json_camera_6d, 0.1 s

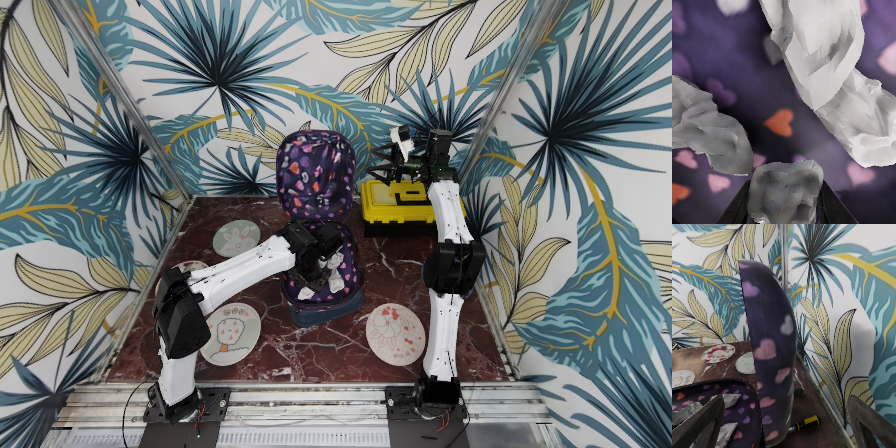R 111 -188 741, -97 -16 19, 25 -75 62, 93. L -67 173 732, 2 53 85, 86 42 -29, 45. Camera 799, 1 -62 -78
{"right": {"position": [0.111, -0.188, 0.741], "rotation": [-0.041, -0.643, -0.764, 0.246, -0.748, 0.616], "gripper": 0.093}, "left": {"position": [-0.067, 0.173, 0.732], "rotation": [0.508, -0.734, 0.451, 0.861, 0.419, -0.287], "gripper": 0.045}}

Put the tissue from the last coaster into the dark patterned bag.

{"right": {"position": [0.108, -0.188, 0.744], "rotation": [-0.041, -0.647, -0.761, 0.244, -0.745, 0.621], "gripper": 0.094}, "left": {"position": [-0.067, 0.173, 0.732], "rotation": [0.507, -0.735, 0.450, 0.862, 0.419, -0.286], "gripper": 0.040}}
